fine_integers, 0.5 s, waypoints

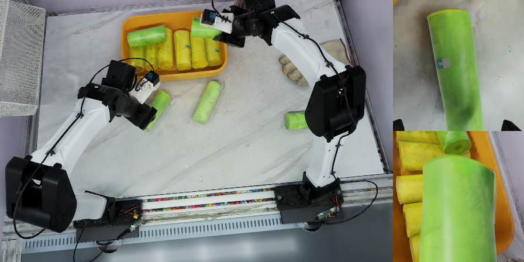R 494 -75 168, 43 56 -71, 90 -23 37, 40. L 290 173 92, 22 -23 -95, -69 -73 1, 77. Camera -45 31 909, 30 -2 -95, -9 -100 -1
49382,-7450,16848,-20656,-18622,-11356,4020,28999,17288,9207,27673,-10995,4409,7712

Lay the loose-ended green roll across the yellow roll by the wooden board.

51615,-5622,15740,-18170,-19903,-11307,0,29733,16425,10743,27679,-9679,6458,7764
